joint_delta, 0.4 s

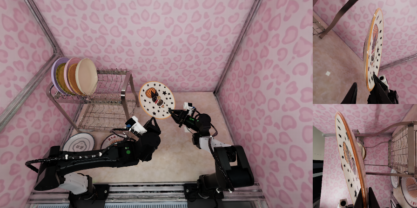R joints 5 82 31 62 -52 100, 345 -137 264, 52 85 10, 3 10 -99, 6. L joints -74 87 68 0 -65 -74, 257 -35 309, 98 -12 -16, 6 -57 82, 30. Camera -122 -60 890, 64 0 -77, -1 -100 -1

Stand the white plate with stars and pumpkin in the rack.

R499503502498501500494 L557529512543552515501
